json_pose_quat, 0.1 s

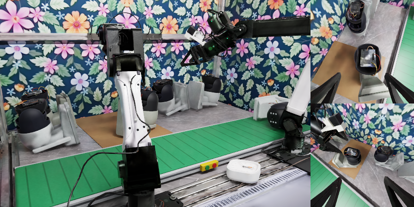R 368 -119 294, 73 43 -53, 50 -87 -1, 95. L 479 76 216, 24 -61 -76, -94 -35 -1, 96. Camera -436 544 411, 81 -51 -27, -53 -85 1
{"right": {"position": [0.368, -0.119, 0.294], "rotation": [0.130, -0.845, -0.225, -0.468], "gripper": 0.095}, "left": {"position": [0.479, 0.076, 0.216], "rotation": [0.194, 0.770, -0.534, 0.290], "gripper": 0.096}}

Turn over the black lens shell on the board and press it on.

{"right": {"position": [0.350, -0.147, 0.316], "rotation": [0.138, -0.846, -0.267, -0.441], "gripper": 0.096}, "left": {"position": [0.469, 0.072, 0.211], "rotation": [0.217, 0.766, -0.541, 0.272]}}
